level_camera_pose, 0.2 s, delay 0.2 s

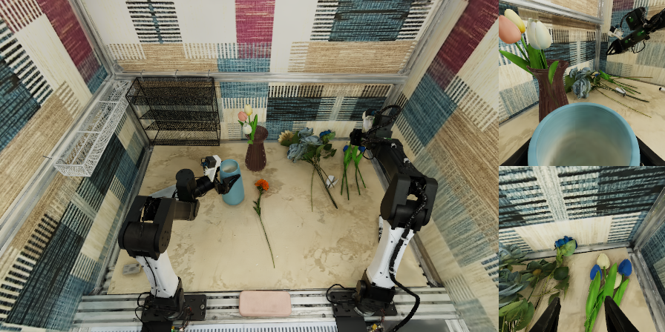R 460 698 724, 3 58 81, 99 9 -9, 43. L -70 695 536, 81 0 58, 58 -1 -81, 77. Camera 884, 0 78 62, 100 0 0
R615675431503558581599509491043 L482674384581500558558499419077

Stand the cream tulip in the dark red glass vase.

R626693432512575565598500481043 L482674384581500558558499419035
